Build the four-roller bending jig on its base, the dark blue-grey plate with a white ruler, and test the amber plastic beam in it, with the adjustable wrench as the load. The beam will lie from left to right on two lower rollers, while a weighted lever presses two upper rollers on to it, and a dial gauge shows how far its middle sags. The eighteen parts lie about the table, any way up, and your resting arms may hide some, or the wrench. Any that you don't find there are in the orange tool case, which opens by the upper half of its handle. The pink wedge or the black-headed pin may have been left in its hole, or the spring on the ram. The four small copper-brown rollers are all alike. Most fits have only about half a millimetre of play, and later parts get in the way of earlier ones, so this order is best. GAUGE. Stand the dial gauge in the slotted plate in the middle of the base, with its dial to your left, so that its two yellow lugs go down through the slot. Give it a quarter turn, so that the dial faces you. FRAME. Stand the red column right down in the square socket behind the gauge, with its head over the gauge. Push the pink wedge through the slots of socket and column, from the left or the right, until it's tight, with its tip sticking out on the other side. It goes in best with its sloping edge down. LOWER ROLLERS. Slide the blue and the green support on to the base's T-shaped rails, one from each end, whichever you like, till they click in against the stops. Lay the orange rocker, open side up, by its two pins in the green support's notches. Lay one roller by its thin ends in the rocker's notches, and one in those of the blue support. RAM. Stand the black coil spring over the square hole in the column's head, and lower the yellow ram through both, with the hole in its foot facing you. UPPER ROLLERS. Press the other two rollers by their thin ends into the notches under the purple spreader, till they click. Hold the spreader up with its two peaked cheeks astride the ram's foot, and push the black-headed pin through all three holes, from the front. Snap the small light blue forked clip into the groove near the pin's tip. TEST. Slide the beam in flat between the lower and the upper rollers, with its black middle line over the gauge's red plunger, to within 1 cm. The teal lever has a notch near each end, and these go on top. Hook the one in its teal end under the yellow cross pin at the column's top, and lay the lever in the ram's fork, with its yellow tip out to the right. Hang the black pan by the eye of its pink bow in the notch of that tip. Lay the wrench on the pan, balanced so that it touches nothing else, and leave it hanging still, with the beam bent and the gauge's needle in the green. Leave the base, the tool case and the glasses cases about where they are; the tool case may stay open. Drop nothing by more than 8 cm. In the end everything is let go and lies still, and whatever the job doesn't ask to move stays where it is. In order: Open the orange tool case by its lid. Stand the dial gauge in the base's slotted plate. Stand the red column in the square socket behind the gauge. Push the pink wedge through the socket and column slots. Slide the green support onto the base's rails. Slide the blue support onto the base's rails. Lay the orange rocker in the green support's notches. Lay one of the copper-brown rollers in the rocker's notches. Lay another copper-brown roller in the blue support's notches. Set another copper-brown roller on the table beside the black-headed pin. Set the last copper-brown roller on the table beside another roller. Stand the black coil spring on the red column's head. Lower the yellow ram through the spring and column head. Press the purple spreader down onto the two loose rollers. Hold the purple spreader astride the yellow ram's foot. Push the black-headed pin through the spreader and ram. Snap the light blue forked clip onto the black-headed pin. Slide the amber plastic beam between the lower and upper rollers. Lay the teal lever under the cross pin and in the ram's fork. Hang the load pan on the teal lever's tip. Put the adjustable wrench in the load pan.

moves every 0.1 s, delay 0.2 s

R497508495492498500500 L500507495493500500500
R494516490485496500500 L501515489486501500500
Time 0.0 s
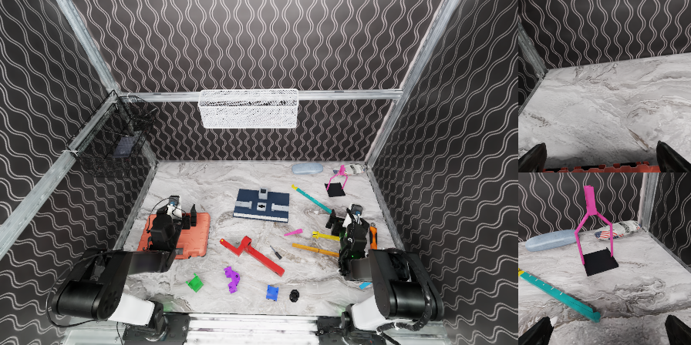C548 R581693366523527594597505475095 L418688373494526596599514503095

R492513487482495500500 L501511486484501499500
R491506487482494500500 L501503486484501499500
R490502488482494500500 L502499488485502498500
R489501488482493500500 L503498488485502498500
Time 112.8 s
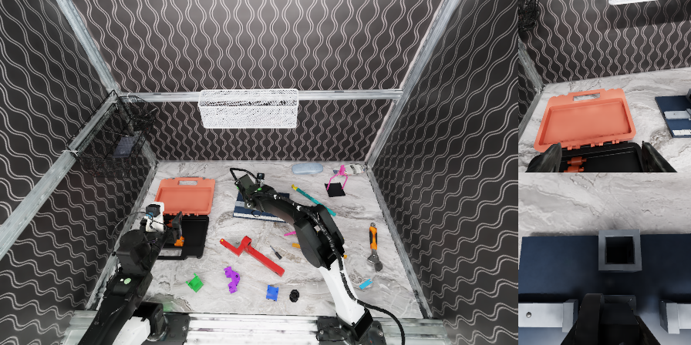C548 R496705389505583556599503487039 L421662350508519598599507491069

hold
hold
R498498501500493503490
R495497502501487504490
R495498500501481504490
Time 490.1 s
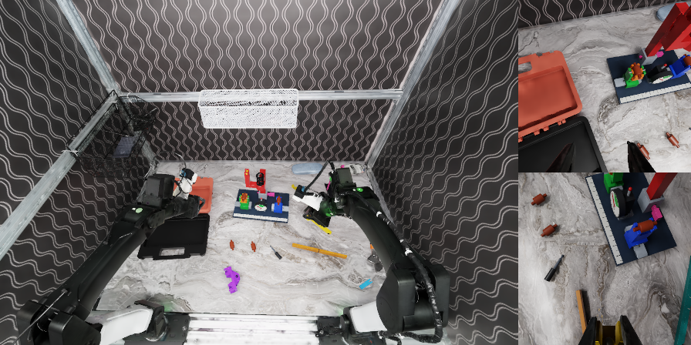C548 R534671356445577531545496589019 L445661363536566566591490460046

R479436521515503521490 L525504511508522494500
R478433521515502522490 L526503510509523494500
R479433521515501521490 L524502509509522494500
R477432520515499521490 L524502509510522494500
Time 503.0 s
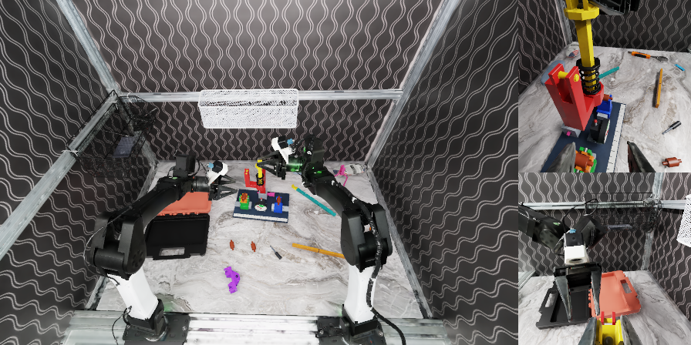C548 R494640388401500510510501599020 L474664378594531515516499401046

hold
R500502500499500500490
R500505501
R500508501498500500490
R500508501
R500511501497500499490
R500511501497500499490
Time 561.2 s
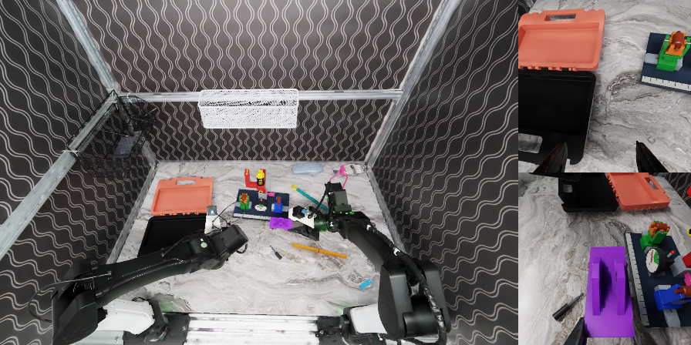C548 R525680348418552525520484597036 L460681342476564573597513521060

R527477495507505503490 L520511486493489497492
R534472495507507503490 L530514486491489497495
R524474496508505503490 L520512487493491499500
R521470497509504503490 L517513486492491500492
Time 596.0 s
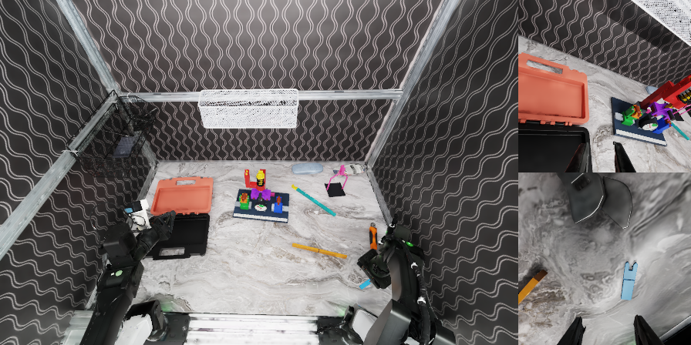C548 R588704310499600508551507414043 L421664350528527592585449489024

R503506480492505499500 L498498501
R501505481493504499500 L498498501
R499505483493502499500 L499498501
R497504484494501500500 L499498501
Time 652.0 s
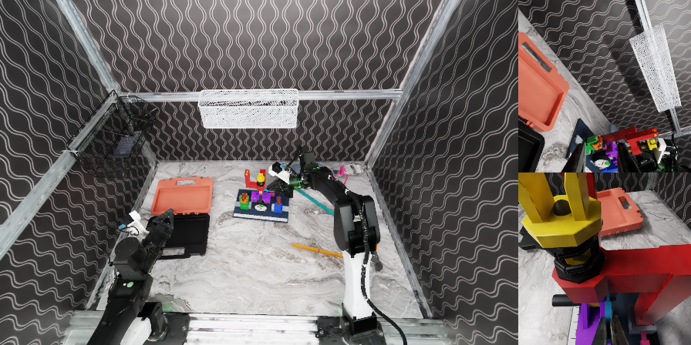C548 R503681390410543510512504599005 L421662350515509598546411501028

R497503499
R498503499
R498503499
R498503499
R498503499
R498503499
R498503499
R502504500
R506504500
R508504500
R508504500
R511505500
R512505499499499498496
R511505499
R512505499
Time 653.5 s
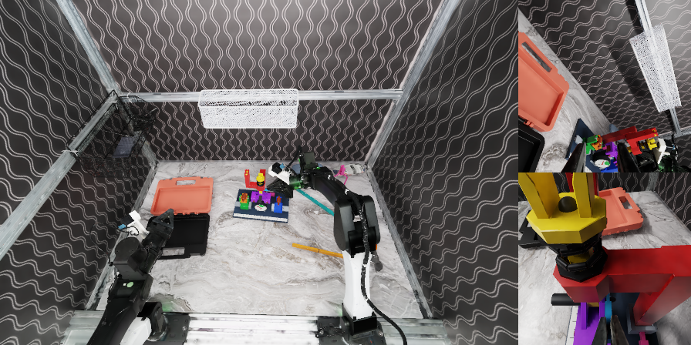C548 R503681390410543509511502599005 L421662350515509598546411501028

R514506500
R514506500497500499496
R513506500496501499496
R513506499496501499496
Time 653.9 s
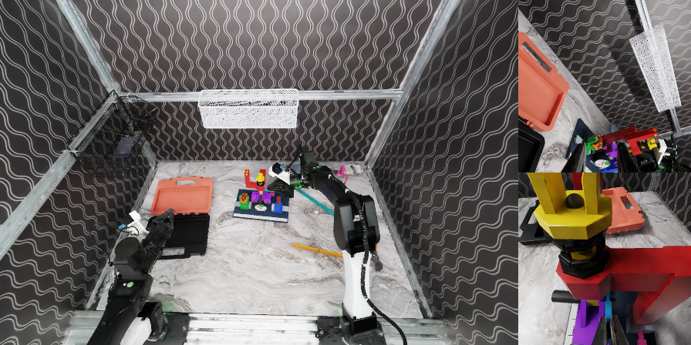C548 R503681390410543508509500600005 L421662350515509598546411501028

R513506500496502499496
R512506500496502499496
R512506500496502499496
R512506500496502499496
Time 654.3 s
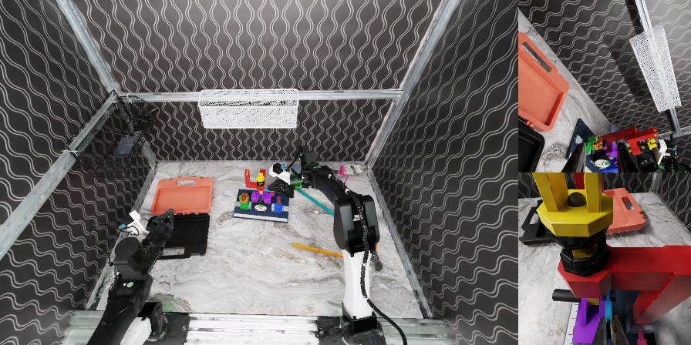C548 R504681390410543508509501600005 L421662350515509598546411501028

R512506500496502499496
R511506500496502498496
R511506500496503497496
R511506499496504496496
R511505499496504496496
R511505499496504496496
R511505499497504496496
R511505499497504496496
R511505499497503496496
R511505499497503496496
R511505499497503496496
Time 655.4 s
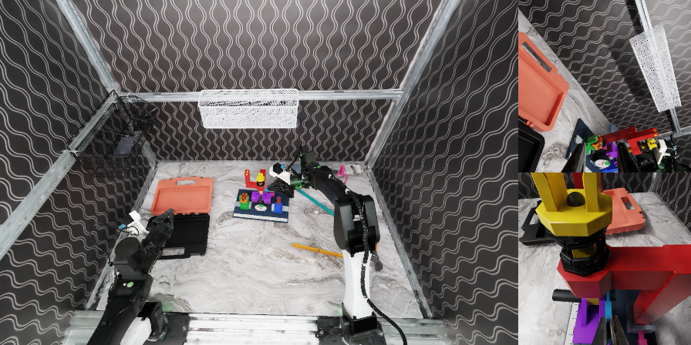C548 R504681390410543508509501600005 L421662350515509598546411501028

R511505499497503496496
R511505499497503496496
R512506500497503495496
R512506500497503495496
R512506500497503495496
R512506500497503495496
R512506500497503495496
R512506500497503495496
R512506500497503495496
R512506500497503495496
R512506500497503495496
R512506500497503495496
R510506500496503496496
R507506499496502496496
R506507500496502496496
R504508500496502496496
R503508501496502496496
R503509501496503496496
R503509501496503496496
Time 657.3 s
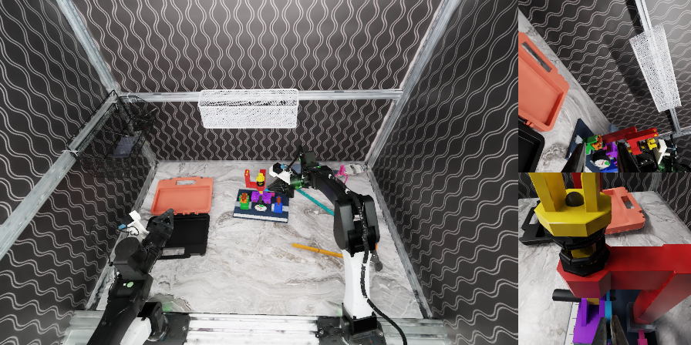C548 R504682390410543508509501600005 L421662350515509598546411501028

R503509501497502496496
R503509501498502496496
R503509501498502496496
R504509501498502496496
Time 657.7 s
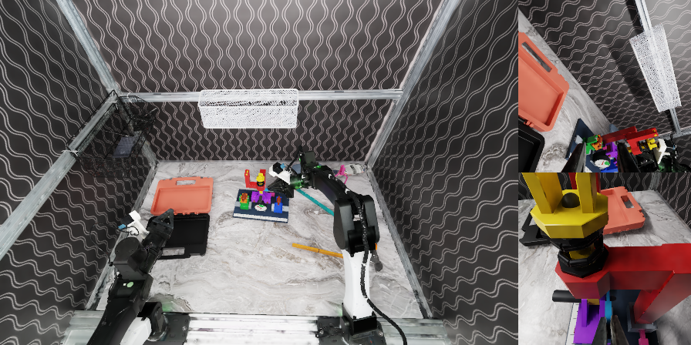C548 R504682390410543508510503599005 L421662350515509598546411501028

R504509501498502496496
R504509501498502496496
R504509501498502496496
R502509501498502497496
R501509501498501497496
R500509502498501497496
R498509502498501497496
R498509502498501497496
R499509503498501497496
R499509504498501497496
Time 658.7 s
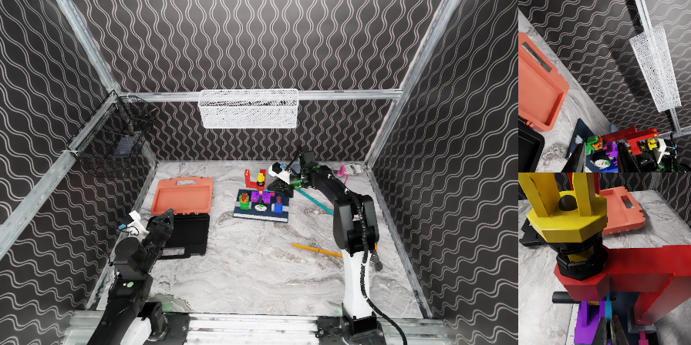C548 R503682390410543508510503599005 L421662350515509598546411501028

R498509504498501497496
R499509502498501497496
R500509501498501497496
R500509501499501497496
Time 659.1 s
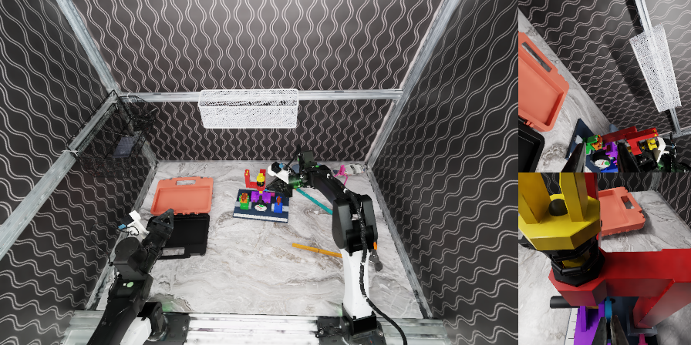C548 R502682390410543507510503599005 L421662350515509598546411501028

R500509500499501497496
R500509499499501497496
R500509499498501497496
R500509499498501497496
R500509499498501497496
R500509499498501497496
R500509499498501497496
R500509499498501497496
R500509499499501497496
R501509499499501497496
R501509499499501497496
R501509499498501497496
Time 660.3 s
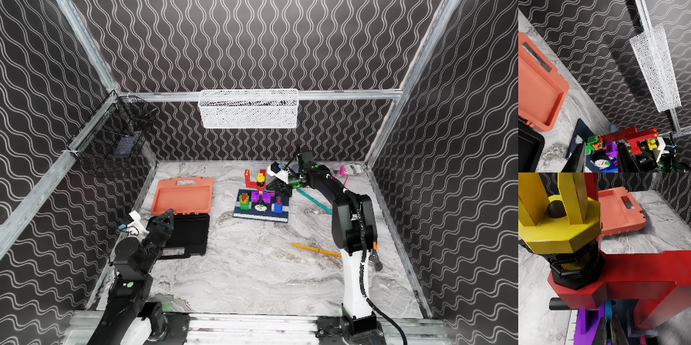C548 R502682390410543508510503600005 L421662350515509598546411501028

R501509499498501497496
R506509499498501497496
R510508499498501497496
R512508499498500497496
R514508499497499497496
R515507498497498497496
R514507498497498497496
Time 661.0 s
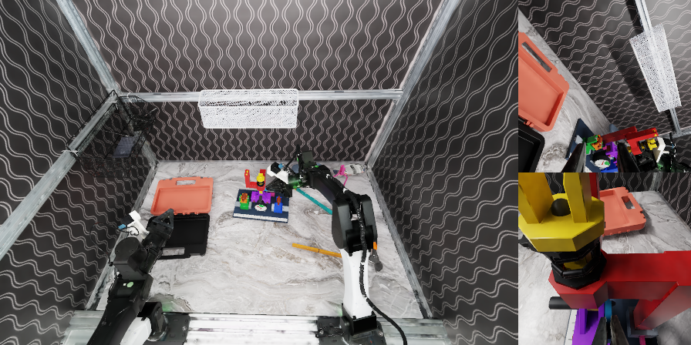C548 R502682390410544507508502600005 L421662350515509598546411501028

R516506499497499498496
R517505500497500498496
R517505501496501498496
R515506501497501498496
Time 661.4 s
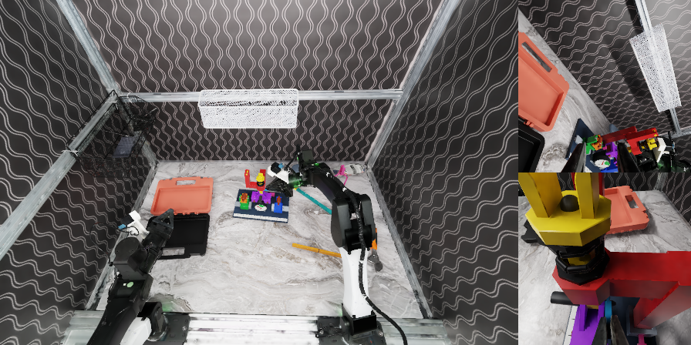C548 R503682390410544504506501600005 L421662350515509598546411501028

R514506501497502498496
R513506501497502498496
R513506501497502498496
R513506501497502498496
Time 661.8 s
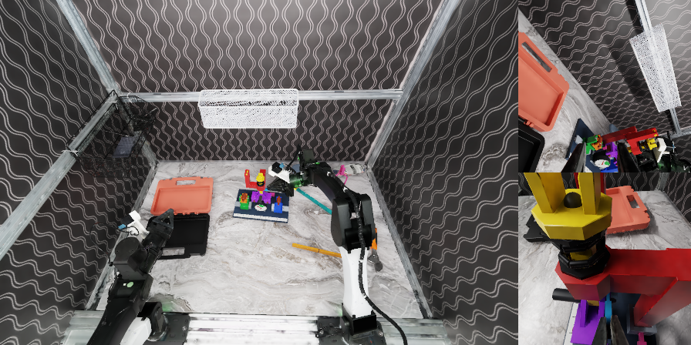C548 R503682390410544504505501600005 L421662350515509598546411501028

R513506501497502498496
R513506501496502498496
R511504500497502498496 L505494502503503502500
R509502500497501499496 L509488504507506504500
R508501499 L513485506510509506500
R507499499 L515483507512511508500
R506498499498501499496 L516482507512512509500
R505497499499500499496 L517482506513512509500
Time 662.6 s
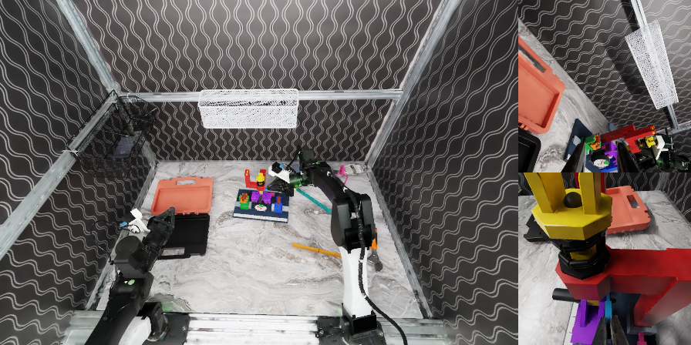C548 R503682390410544504505501600005 L423661352520505598549413495028

R505494499 L522482508515515511500
R504492498499499500496 L526481511518517513500
R507490499 L529484513519519515500
R510487499 L530484513521521516500
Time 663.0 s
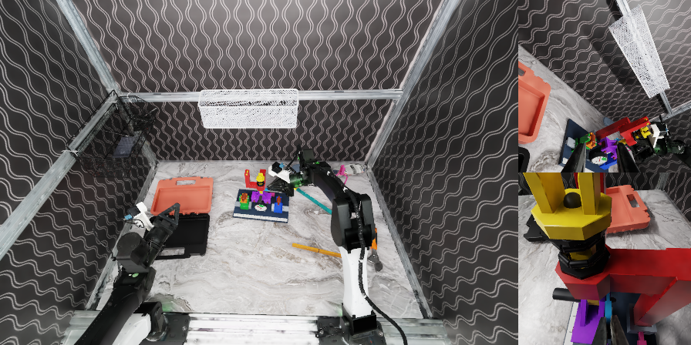C548 R503682390411545504505502600005 L428661356533500594555419481028

R512486499 L532482512522522516500
R514485498 L534476511525523516500
R515485498501500502496 L533478512526523516500
R515485498 L533484512525523516500
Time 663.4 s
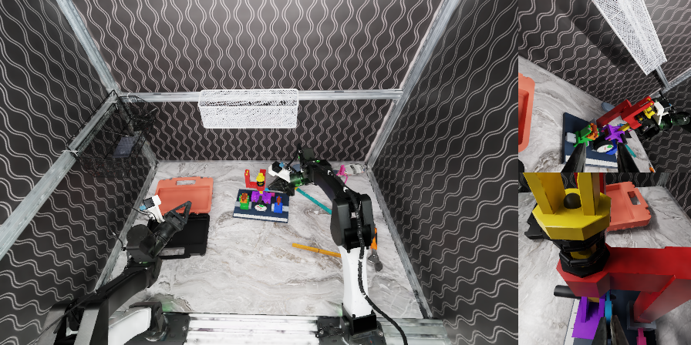C548 R505681390412547503505502600005 L435664362549498587559427465028

R516487499 L532491511523522516500
R518488499 L531495511523522516500
R514486500502500504496 L532500510522523516500
R511486501503500503496 L532506511521523516500
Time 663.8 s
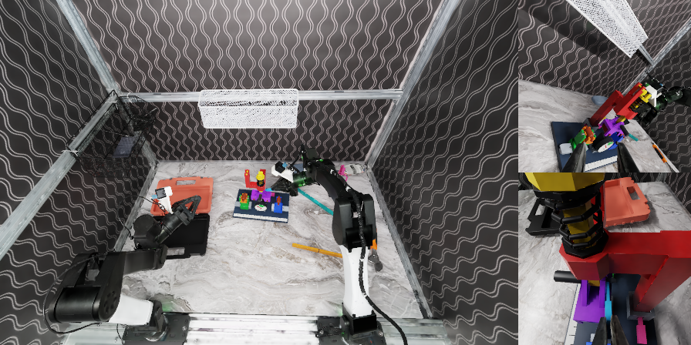C548 R509682389413548503506505600005 L444665369568492573557444440028

R505481502505499505496 L532511510519523515500
R502477503507498506496 L532514510519523515500
R500476504507498507496 L531519510518523515500
R500476504507498508496 L530524510517522515500
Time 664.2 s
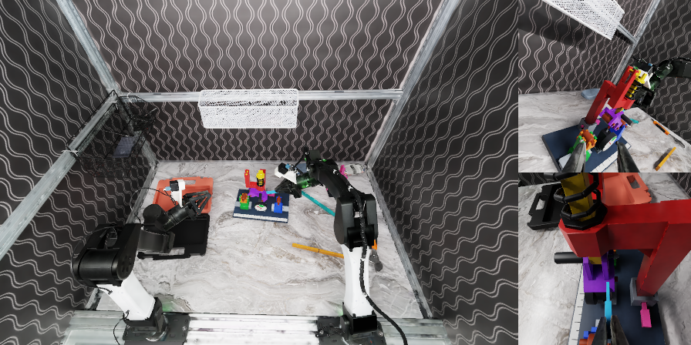C548 R511684388414551502507508599005 L451669374581491558550460423028

R500475505507498508496 L530528510516522515500
R500475505508498508496 L528532510513521514500
R499475505507498508496 L521527506508516511500
R498476504506498507496 L518527504506514509500
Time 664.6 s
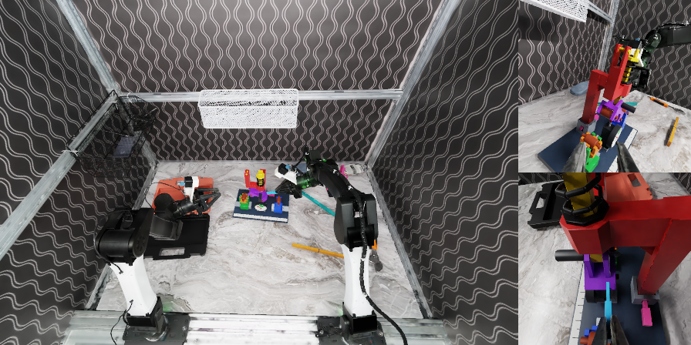C548 R512684388414551502507507600005 L459675379592494539538481409028

R496478503506499506496 L516527503505513508500
R496484501504499505496 L516527505504512507500
R498490499502500503496 L513523502501509506500
R499492499 L511521500500508505500
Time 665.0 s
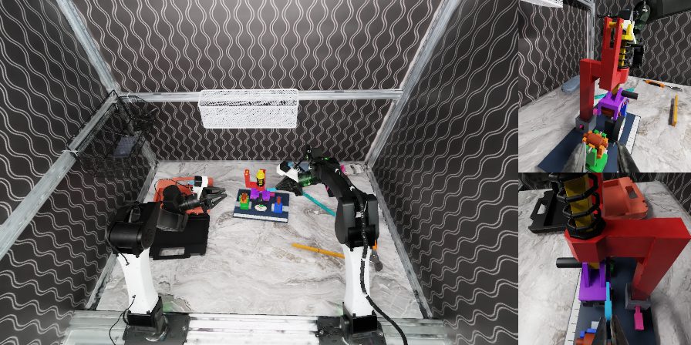C548 R512681390411546503505503600005 L463680382596499528528493404028

R500494498 L510519500500507504500
R500495498 L510518502500507503500
R500497498 L509519501499507503500
L509518501499506503500
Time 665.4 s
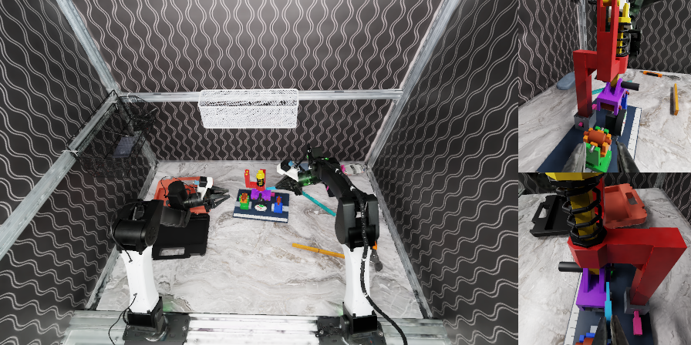C548 R511679389411545504505502600005 L465684384597502523523497403028

L508514499499505502500
R500503500 L508513500499505502500
R501502500 L509512501499505502500
R500502500 L508511502498505502500
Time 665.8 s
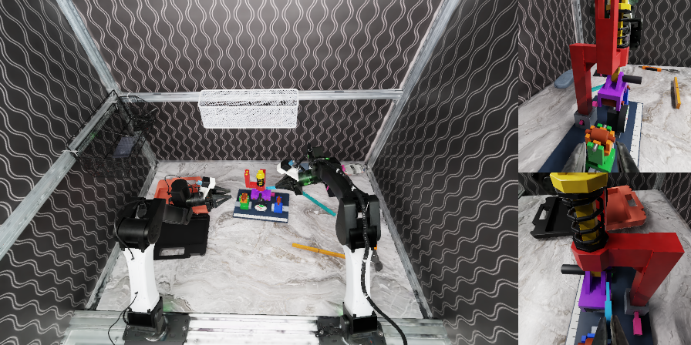C548 R511678389411545504505502600005 L466686385598503521521500402028

R500502500 L507510500497504501500
L505511497496503501500
L505511496496503500500
L505510496496503500500
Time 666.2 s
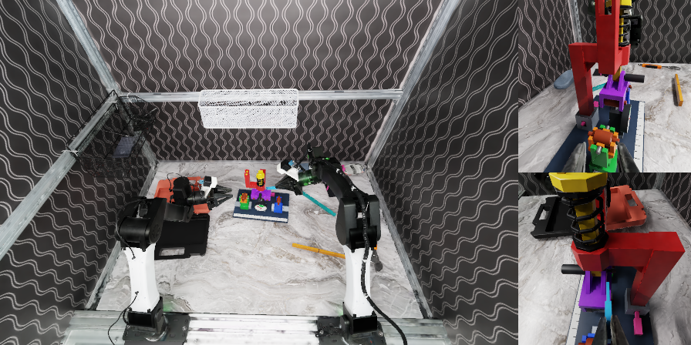C548 R511678389411545504506502600005 L467686386598504520520502402028

L505510496496503500500
L504507497497503500500
L502503498
hold
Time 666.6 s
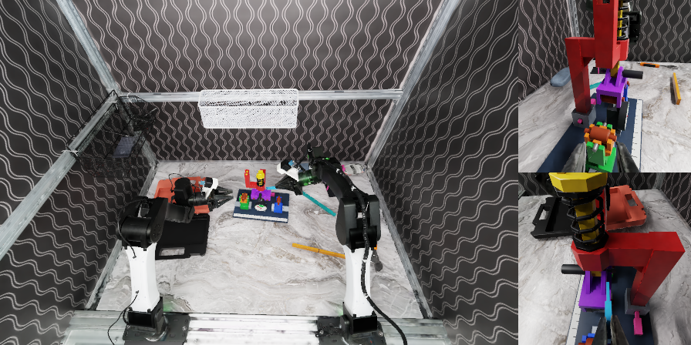C548 R511678389411545504506502600005 L468688385598505517517499402028

hold
hold
hold
hold
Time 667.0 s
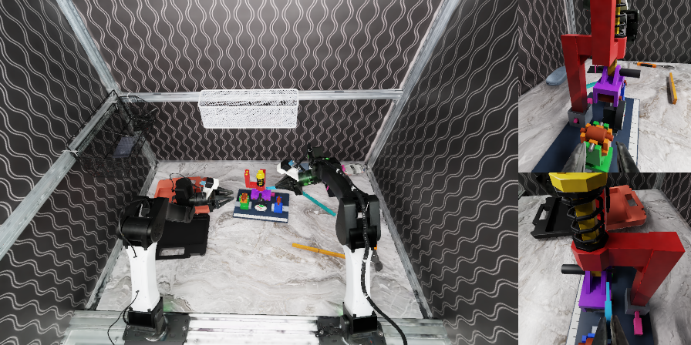C548 R511678389411545504506502600005 L468688385599505516517498401028

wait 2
R498501502501502499496
R496500504502504498496
R496498503503506497496
R495491503505506497496
R492488502506505498496
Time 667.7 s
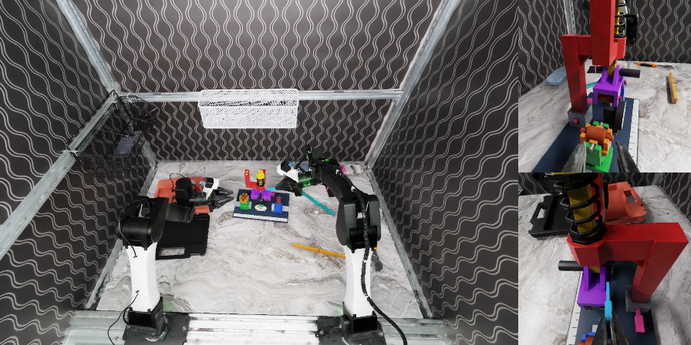C548 R512681389412547507510504599005 L468688385599505516516499401028

R491489502505504499496
R491494502504502500496
R491497503
R492497503
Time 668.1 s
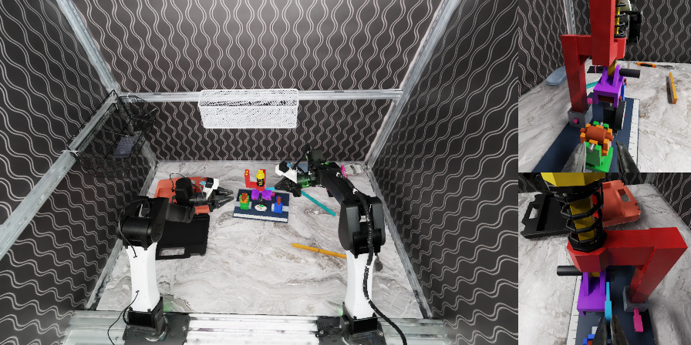C548 R510679389413547511513501599005 L468688385599505516516499401028

R492496502
R494497501
R495497501
R496497501
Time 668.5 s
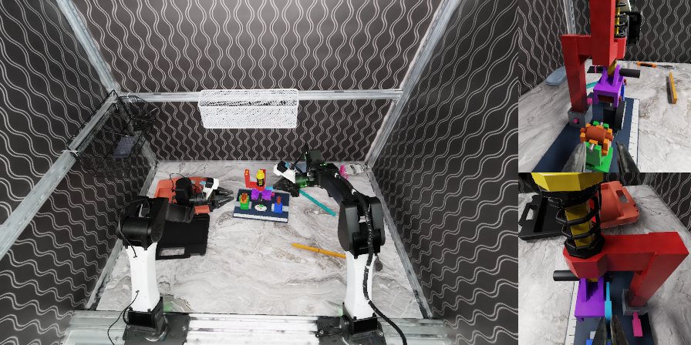C548 R509679389412547511513501599005 L468688385599505516516499401028

R496496501
R496497500
R497497500
R498497500
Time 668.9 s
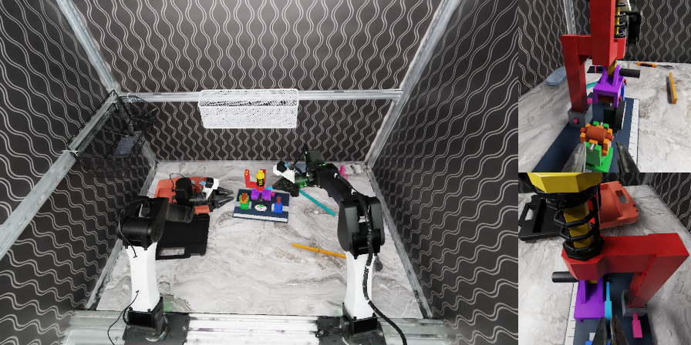C548 R508679390413547512513500599005 L468688385599505516516499401028

R500497500
R500497500
R500498500
hold
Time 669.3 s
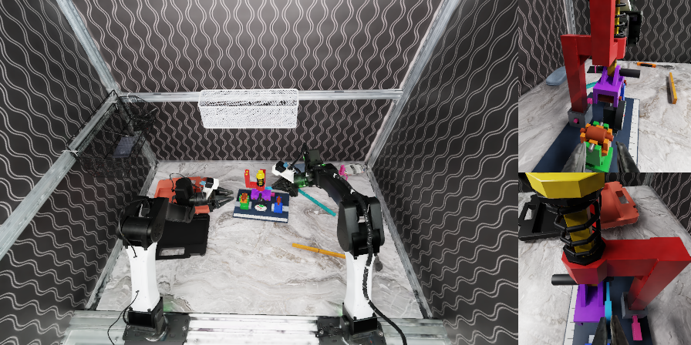C548 R508679390413547512513499599005 L468688385599505516516499401028

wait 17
R500500500
R499500500
R498500500
R497500500499499500496
R496500500
R496500501
R496500502
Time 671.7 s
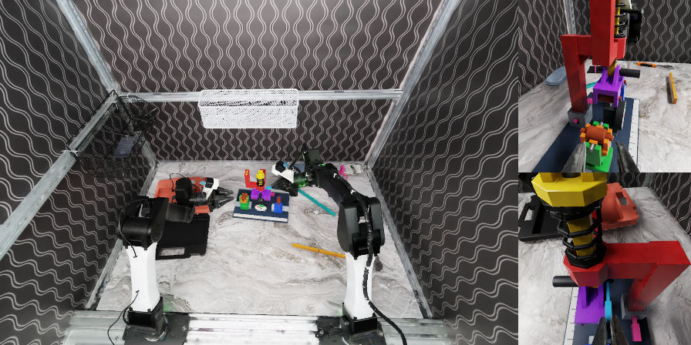C548 R507679389413547512513499599005 L468688385599505516516499401028

R496500502500499500496
R497500503
R498500503
R498501503
